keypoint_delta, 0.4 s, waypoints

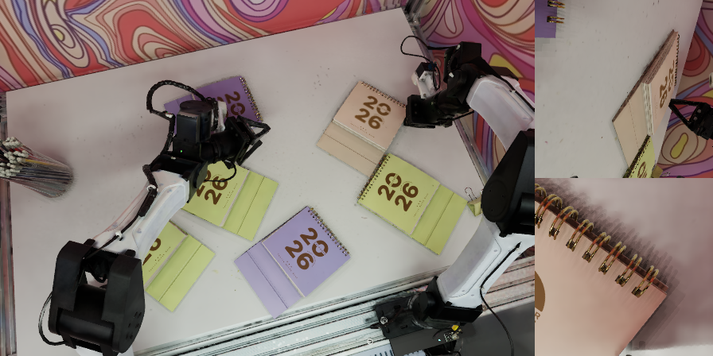R 347 768 376, -19 97 16, 98 20 1, 0. L -16 702 310, 74 50 45, 39 -86 33, 49. Camera 790, 0 96 29, 100 0 0

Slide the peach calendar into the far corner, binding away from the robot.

R491504523503499509503498508 L500500500502496501498504498
